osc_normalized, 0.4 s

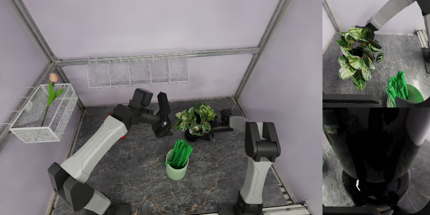R 404 -172 32, 10 93 -36, 99 -11 1, 61. L 285 20 284, 16 -83 -53, -99 -16 -4, 68. Camera -96 43 858, 66 1 -75, 0 -100 -2

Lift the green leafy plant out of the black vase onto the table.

[-0.002, 0.004, 0.000, 0.006, 0.000, 0.002, -0.38, 0.106, 0.083, -0.153, -0.167, 0.187, 0.062, -1.00]
